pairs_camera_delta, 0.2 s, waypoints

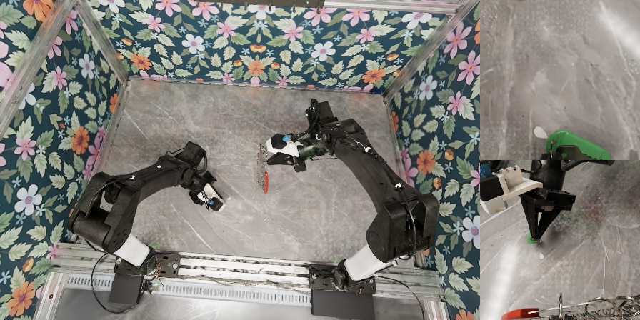R 96 4 748, -81 32 49, -10 -90 42, 1. L -72 129 863, 62 50 61, -63 77 1, 3. Camera 884, 0 -41 -91

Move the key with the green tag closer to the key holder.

R: position x=+0 y=+0 z=+1 rotation rx=+0.5 ry=+0.1 rz=+0.3 grip=-1 | L: position x=+8 y=+1 z=+3 rotation rx=-1.4 ry=+0.1 rz=+0.1 grip=-3
